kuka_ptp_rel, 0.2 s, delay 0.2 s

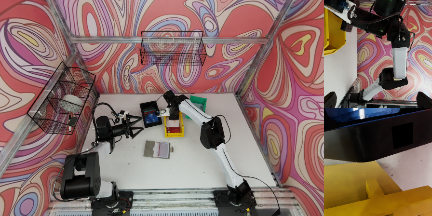R joints 32 148 137 -62 6 -63, 489 -11 46, 33 9 -94, 94 5 33, 0. L joints 5 82 31 43 76 -83, 314 170 211, 34 -94 -4, 3 -3 100, 90. Camera -130 61 878, 64 -1 -77, -1 -100 0

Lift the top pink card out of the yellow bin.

R: PTP_REL {A1 0.00, A2 -0.27, A3 -1.44, A4 1.27, A5 0.01, A6 0.04}
L: GRIP(91.0)
